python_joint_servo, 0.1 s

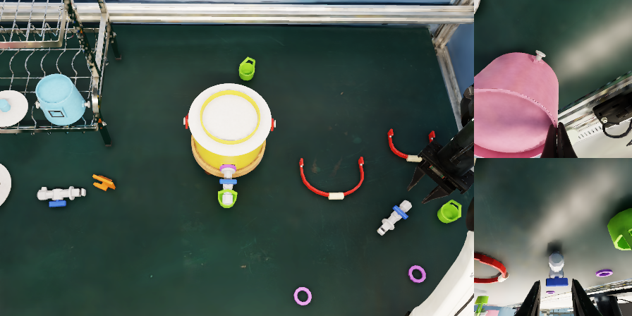R joints -23 123 93 -82 -10 24, 303 -405 60, -26 30 -92, -76 -65 0, 33. L joints 45 74 55 -73 0 81, 133 437 117, -3 -3 -100, -58 -81 4, 3. Camera -4 4 866, 43 -6 -90, -3 -100 5
right.servo_j([-0.397, 2.152, 1.629, -1.429, -0.173, 0.411])
right.gripper.move(0.033)
left.servo_j([0.783, 1.294, 0.957, -1.274, 0.006, 1.412])
left.gripper.move(0.003)

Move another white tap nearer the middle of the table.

right.servo_j([-0.392, 2.138, 1.592, -1.392, -0.170, 0.418])
right.gripper.move(0.034)
left.servo_j([0.783, 1.294, 0.957, -1.276, 0.006, 1.412])
left.gripper.move(0.000)
